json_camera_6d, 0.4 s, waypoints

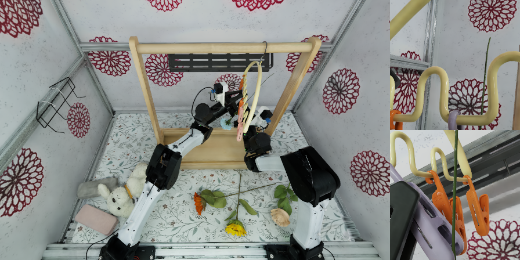R 213 -100 764, -10 -96 26, 87 4 49, 1. L 196 -148 730, 82 -54 -16, 31 67 -67, 22. Camera 798, 0 -64 -77
{"right": {"position": [0.213, -0.100, 0.764], "rotation": [0.480, -0.277, -0.832, 0.871, 0.038, 0.490], "gripper": 0.001}, "left": {"position": [0.196, -0.148, 0.730], "rotation": [-0.474, -0.504, -0.722, 0.308, 0.673, -0.672], "gripper": 0.022}}

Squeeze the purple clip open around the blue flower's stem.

{"right": {"position": [0.204, -0.099, 0.771], "rotation": [0.476, -0.297, -0.828, 0.870, 0.019, 0.493], "gripper": 0.000}, "left": {"position": [0.196, -0.147, 0.733], "rotation": [-0.470, -0.511, -0.720, 0.308, 0.670, -0.676], "gripper": 0.016}}
